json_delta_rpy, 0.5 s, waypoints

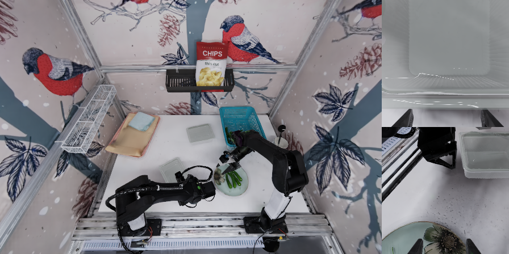R 238 -105 126, -37 67 -64, 88 48 0, 39. L 149 88 39, 36 22 -91, 50 -87 -1, 69. Camera -107 60 898, 64 -1 -77, -2 -100 0

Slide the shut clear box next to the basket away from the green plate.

{"left": {"position": {"x": 33.9, "y": 17.5, "z": -2.1}, "rotation": {"roll": -0.5, "pitch": 0.0, "yaw": -1.8}, "grip": 0.72}}
